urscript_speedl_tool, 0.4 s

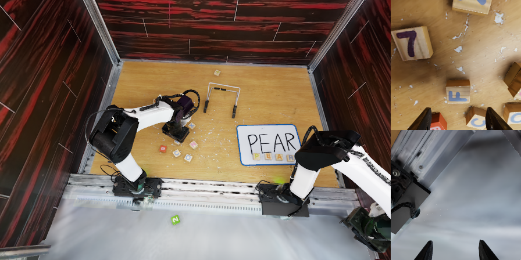R 490 714 17, 0 100 0, 62 0 -78, 49. L -87 839 401, 0 100 1, 85 1 -53, 54. Camera 889, 0 89 46, 100 0 0

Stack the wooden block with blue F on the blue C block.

speedl(in_tool([0.000, 0.000, 0.000, 0.00, 0.00, 0.00]), a=5) # right
rq_move(119) # right
speedl(in_tool([-0.002, 0.000, -0.001, 0.00, 0.00, 0.00]), a=5) # left
rq_move(105) # left
